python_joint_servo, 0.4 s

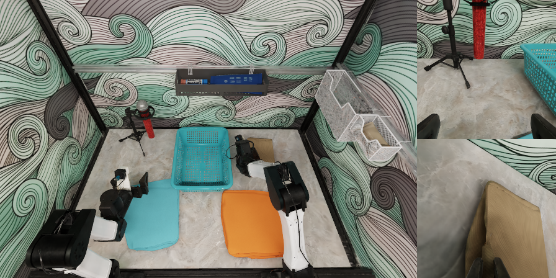R joints 15 129 79 10 30 -17, 557 -235 32, 77 -31 -56, 5 -84 54, 9. L joints 0 91 12 72 7 -2, 369 283 127, 99 -12 -12, -12 -99 6, 90. Camera -89 -14 885, 65 -1 -76, 0 -100 1
right.servo_j([0.267, 2.259, 1.375, 0.175, 0.532, -0.290])
right.gripper.move(0.009)
left.servo_j([0.001, 1.584, 0.212, 1.252, 0.122, -0.029])
left.gripper.move(0.090)

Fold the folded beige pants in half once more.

right.servo_j([0.264, 2.256, 1.373, 0.175, 0.531, -0.292])
right.gripper.move(0.024)
